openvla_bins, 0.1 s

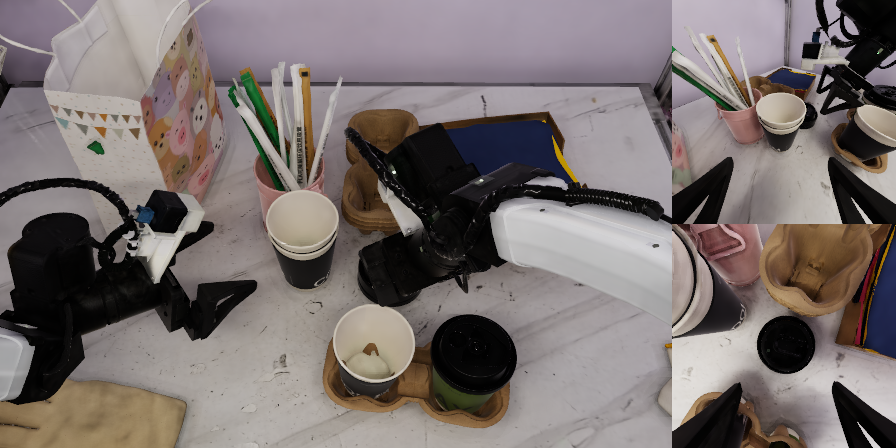R 91 50 757, -17 25 95, 90 -34 25, 93. L -128 37 715, 79 -27 54, 57 64 -52, 93. Camera 722, -1 -61 -79

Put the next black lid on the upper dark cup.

128 128 128 128 128 128 255 128 128 128 128 128 128 255
